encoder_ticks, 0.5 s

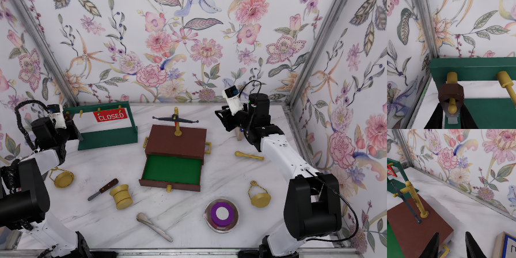R joints 8 90 68 -2 -27 -12, 457 -159 253, 74 57 -36, 61 -79 0, 32. L joints 20 98 54 23 10 4, 477 453 166, 93 16 -34, 17 -99 -1, 21. Camera -144 -53 865, 64 0 -77, -1 -100 0
2143,3069,2825,2020,1738,1913,32,2280,3166,2667,2310,2167,2095,21

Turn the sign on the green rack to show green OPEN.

2143,3069,2825,2020,1738,1913,32,2290,3075,2605,2271,2182,2116,37
